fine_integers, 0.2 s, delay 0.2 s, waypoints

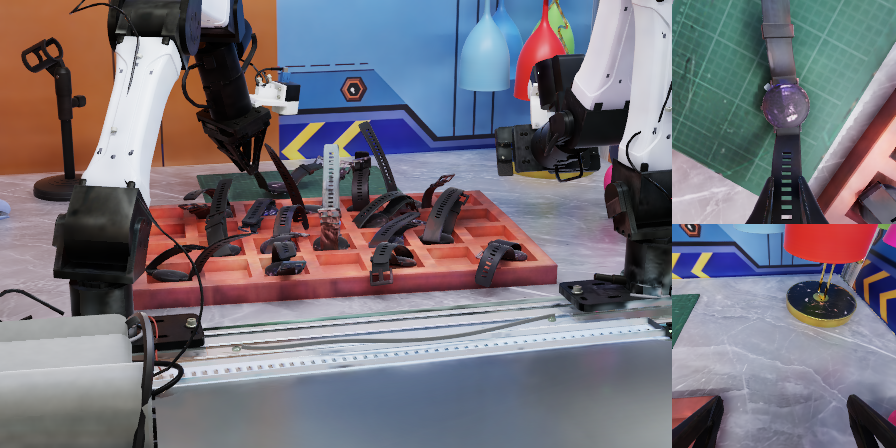R 374 -317 82, 91 -15 -40, -14 -99 4, 96. L 487 87 65, 21 -26 -94, -89 -46 -7, 19. Camera -1071 299 471, 93 -21 -30, -22 -98 0
37423,-31738,8168,25340,-1506,16557,9640,48700,8658,6492,25474,-15678,4769,1935

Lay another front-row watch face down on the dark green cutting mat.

37424,-31758,8181,25327,-1514,16556,9640,48700,8658,6492,25547,-15686,4734,4570
